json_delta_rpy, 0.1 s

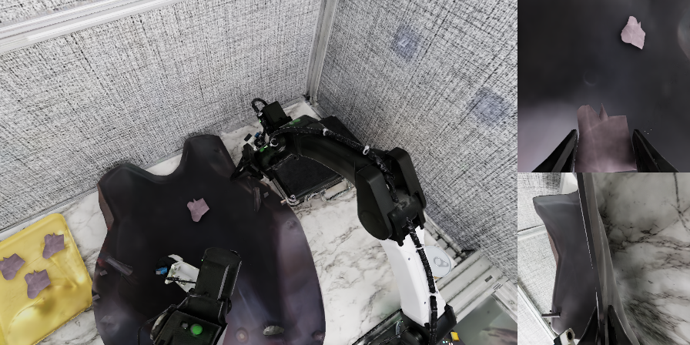R 515 -141 111, 18 80 -57, -39 -47 -79, 8. L 330 6 115, 57 -23 -79, 45 -72 53, 52. Camera 152 -2 752, 46 -27 -85, -51 -86 -1

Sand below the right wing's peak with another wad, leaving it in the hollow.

{"right": {"grip": 0.01}, "left": {"position": {"x": -1.1, "y": -0.9, "z": -3.3}, "rotation": {"roll": -0.1, "pitch": 0.0, "yaw": 0.1}, "grip": 0.12}}
